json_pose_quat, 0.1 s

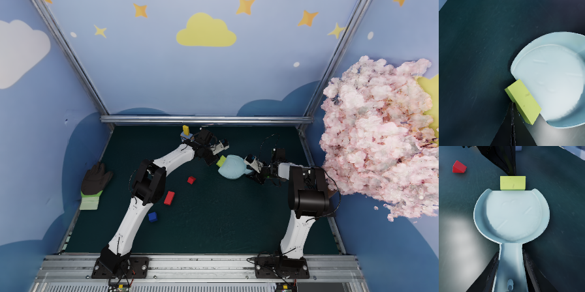R 406 -219 28, 34 65 -68, 88 -48 -2, 32. L 495 -58 28, 28 -50 -82, -90 -44 -4, 0. Camera -87 -57 894, 61 -1 -79, 0 -100 1
{"right": {"position": [0.406, -0.219, 0.028], "rotation": [0.209, -0.790, -0.466, -0.338], "gripper": 0.032}, "left": {"position": [0.495, -0.058, 0.028], "rotation": [0.142, 0.805, -0.511, 0.267], "gripper": 0.000}}

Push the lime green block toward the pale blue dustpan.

{"right": {"position": [0.405, -0.215, 0.030], "rotation": [0.213, -0.789, -0.470, -0.334], "gripper": 0.000}, "left": {"position": [0.483, -0.055, 0.061], "rotation": [0.186, 0.770, -0.555, 0.254]}}
